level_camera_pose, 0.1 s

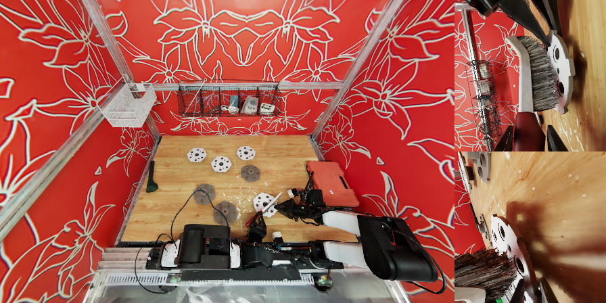R 249 765 268, -75 58 32, 52 81 -25, 16. L 139 716 213, 31 15 94, -14 98 -11, 30. Camera 791, -1 76 64, 100 1 0
R562691317425558532552581475016 L535679303531515594486598489030

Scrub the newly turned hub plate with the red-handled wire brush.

R562691317425558532553581475011 L524680297526515596481598490000
